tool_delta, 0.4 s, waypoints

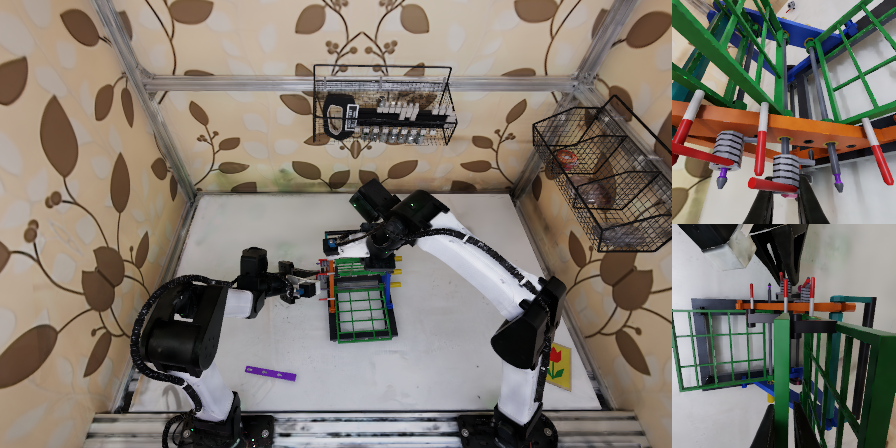R 62 667 444, -27 93 25, -7 -28 96, 12. L -61 807 480, 84 38 40, 3 70 -72, 16. Camera 898, 0 77 63, 100 0 0

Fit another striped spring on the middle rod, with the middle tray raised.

R500500500500500500499 L504499507502500500484
